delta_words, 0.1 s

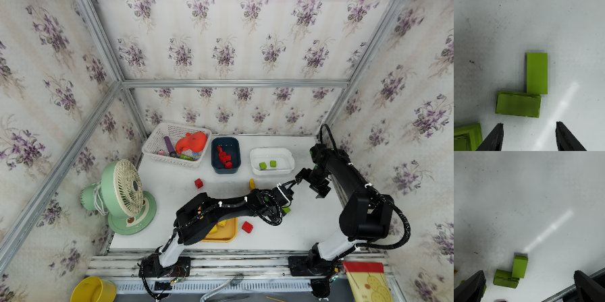R 385 766 415, 0 100 -1, 69 -1 -72, 89. L 228 815 333, 42 87 25, 55 -2 -83, 49. Camera 889, 1 77 64, 100 -1 0

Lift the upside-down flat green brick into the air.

R up 1 tipaway 0 open 1 L right 15 up 5 away 4 tipaway 3 tipright 3 close 1
